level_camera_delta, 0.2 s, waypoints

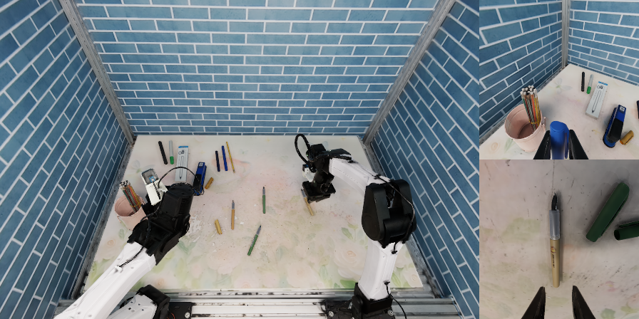R 294 830 494, 0 100 0, 98 0 22, 25. L -245 630 406, -55 29 78, 82 0 57, 16. Camera 888, 1 77 64, 100 -1 0

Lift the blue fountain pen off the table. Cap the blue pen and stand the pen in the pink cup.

R499501500500499500499 L496499500501498500484
